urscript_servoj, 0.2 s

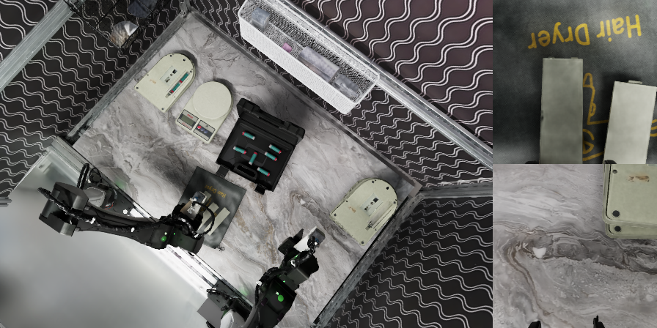R joints -3 68 46 -23 -2 -2, 344 -315 152, 71 0 -71, 1 -100 0, 30. L joints -73 100 60 -40 -26 -75, 171 14 45, 47 0 -88, 8 -100 4, 39. Camera 309 -103 1096, 10 8 -99, 64 -77 0
servoj([-0.0527, 1.1863, 0.8013, -0.3971, -0.0337, -0.0375]) # right
rq_move(174) # right
servoj([-1.2720, 1.7379, 1.0427, -0.7020, -0.4562, -1.3063]) # left
rq_move(149) # left

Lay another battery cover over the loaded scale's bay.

rq_move(176) # right
servoj([-1.2581, 1.7761, 1.0172, -0.6714, -0.4447, -1.2810]) # left
